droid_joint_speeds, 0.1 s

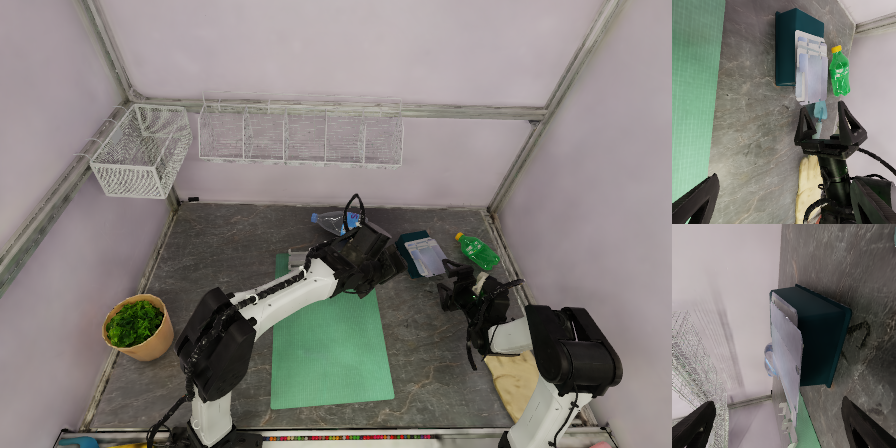R joints 2 111 36 58 -20 85, 455 -228 85, 88 38 -27, -25 -10 -96, 92. L joints -42 104 85 -25 5 -69, 371 -43 193, 47 -54 -70, 24 -68 69, 92. Camera -95 85 881, 66 1 -75, 7 -100 6

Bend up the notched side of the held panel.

[0.03, 0.11, 0.09, 0.02, 0.04, 0.01, 0.00, 0.00, 0.00, 0.00, 0.00, 0.00, 0.00, 0.00]
